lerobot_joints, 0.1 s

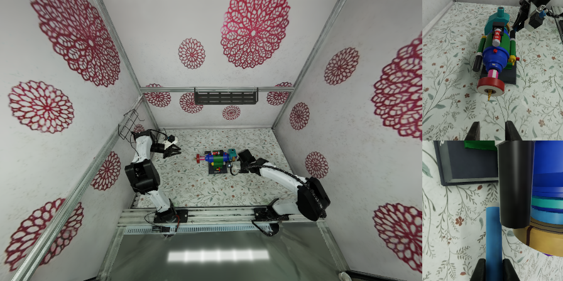R joints 33 79 49 -30 7 -61, 293 -138 101, 52 17 -84, 85 -1 52, 14. L joints 19 103 93 -94 60 106, 321 261 241, 16 -86 -49, -98 -17 -1, 23. Camera -137 65 878, 65 -1 -76, -2 -100 0
{"right_j1.pos": 32.8, "right_j2.pos": 79.3, "right_j3.pos": 49.3, "right_j4.pos": -30.0, "right_j5.pos": 6.8, "right_j6.pos": -60.5, "right_grip.pos": 15, "left_j1.pos": 18.8, "left_j2.pos": 103.1, "left_j3.pos": 93.3, "left_j4.pos": -94.0, "left_j5.pos": 59.7, "left_j6.pos": 105.8, "left_grip.pos": 25}

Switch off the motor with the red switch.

{"right_j1.pos": 33.0, "right_j2.pos": 79.7, "right_j3.pos": 49.1, "right_j4.pos": -33.3, "right_j5.pos": 6.3, "right_j6.pos": -60.7, "right_grip.pos": 0, "left_j1.pos": 18.8, "left_j2.pos": 103.1, "left_j3.pos": 93.3, "left_j4.pos": -94.0, "left_j5.pos": 59.7, "left_j6.pos": 105.8, "left_grip.pos": 24}
